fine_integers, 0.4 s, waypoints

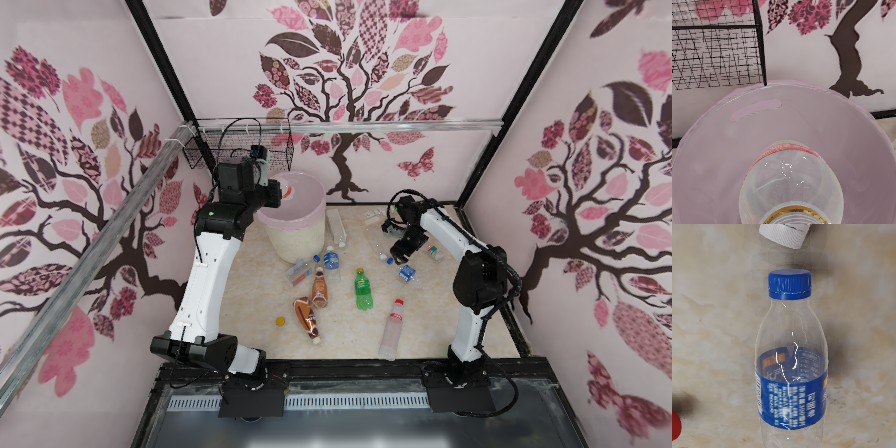R 361 -200 138, 1 0 -100, 69 -72 1, 87. L 403 232 443, 89 -15 -43, -17 -98 -1, 23. Camera -125 54 897, 64 0 -77, -1 -100 -1
36102,-19980,13842,29072,11719,132,8695,40258,23248,44295,25714,-2316,16329,2295

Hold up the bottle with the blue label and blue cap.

35975,-20261,13056,28980,11941,-576,8808,40257,23244,44295,25713,-2317,16329,1201
